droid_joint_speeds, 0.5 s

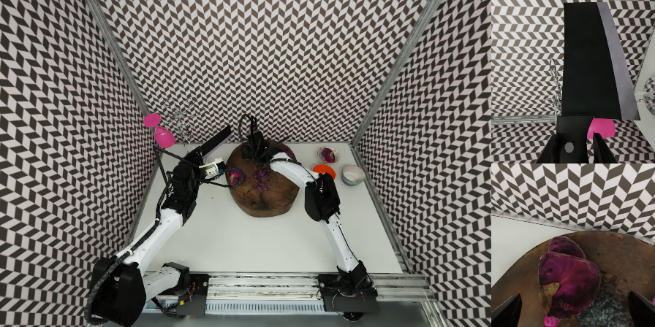R joints 35 137 123 -24 18 14, 562 31 158, 78 17 -60, 22 -98 1, 94. L joints -16 65 42 20 -16 89, 396 249 303, 100 3 -8, -8 -2 -100, 31. Camera -112 46 882, 62 2 -78, 1 -100 -2

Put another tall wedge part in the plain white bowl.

[-0.02, 0.20, 0.11, 0.09, -0.01, -0.01, 0.00, 0.00, 0.00, 0.00, 0.00, 0.00, 0.00, 1.00]
